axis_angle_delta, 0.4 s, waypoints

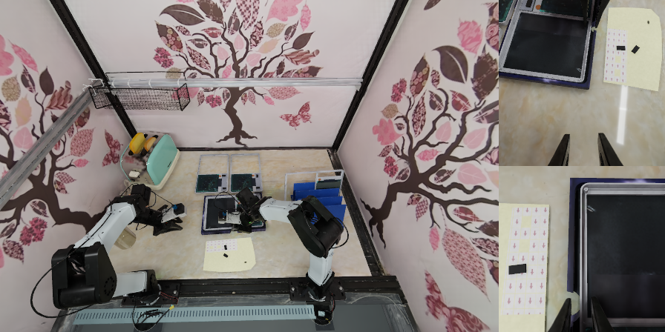R 240 9 31, -3 57 -82, 100 6 1, 19. L 221 223 112, 10 -59 -80, -98 -18 1, 26. Camera -127 -62 892, 64 0 -77, -2 -100 -1

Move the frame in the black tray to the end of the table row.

right position: 0.3 0.0 -0.1; rotation: -0.27 -0.81 -0.52 0.7; gripper: 1.8
left rotation: -0.10 0.96 0.26 0.1; gripper: 2.6
